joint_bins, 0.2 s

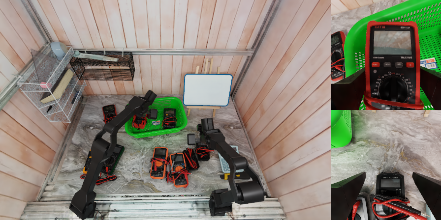R joints 6 84 46 -23 3 5, 340 -277 69, 50 0 -87, 1 -100 1, 85. L joints -31 138 130 -64 -25 -23, 496 87 105, 46 21 -86, -1 -97 -24, 71. Camera -116 -59 907, 63 -1 -78, -1 -100 0

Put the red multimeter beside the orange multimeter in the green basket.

128 128 128 128 128 128 254 128 129 127 130 128 126 91
